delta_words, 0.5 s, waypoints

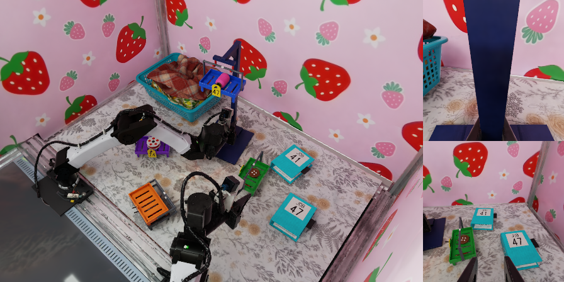R 81 797 492, 71 17 68, 69 0 -72, 29. L 76 964 926, 49 11 86, 87 0 -49, 18. Camera 1025, -1 76 65, 100 1 0

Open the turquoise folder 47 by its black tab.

R right 0 tipaway 0 open 1 L left 6 up 1 near 25 cw 6 tipleft 1 close 18
